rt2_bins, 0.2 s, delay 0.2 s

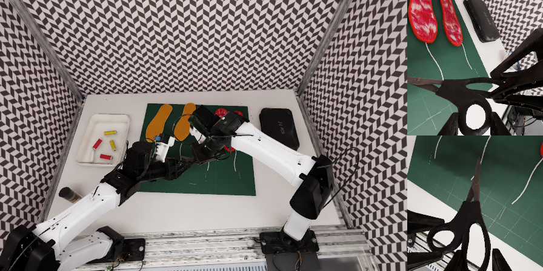R 255 0 179, 7 33 -94, 41 -87 -27, 29. L 241 53 168, 35 -82 -46, -45 -57 69, 33. Camera -94 8 877, 54 -3 -84, -5 -100 1

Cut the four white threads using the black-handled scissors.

0 128 128 128 128 128 128 255 128 128 128 128 127 128 255
